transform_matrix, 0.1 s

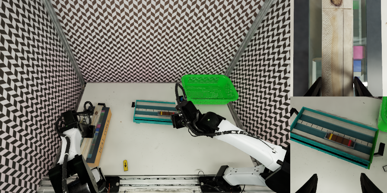R 278 -99 217, 64 17 -75, 26 -97 0, 62. L 258 392 102, 47 -3 -88, -8 -100 0, 46. Camera -129 80 883, 63 -1 -77, -1 -100 1
right matrix: 0.721 0.262 0.642 0.278 0.198 -0.965 0.171 -0.099 0.664 0.004 -0.747 0.217; gripper: 0.062
left matrix: 0.880 -0.077 0.469 0.258 -0.070 -0.997 -0.033 0.392 0.470 -0.004 -0.883 0.102; gripper: 0.046

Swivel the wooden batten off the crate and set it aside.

right matrix: 0.719 0.262 0.643 0.278 0.199 -0.965 0.171 -0.099 0.665 0.005 -0.746 0.217
left matrix: 0.881 -0.017 0.472 0.258 -0.013 -1.000 -0.011 0.390 0.472 0.004 -0.881 0.102; gripper: 0.034
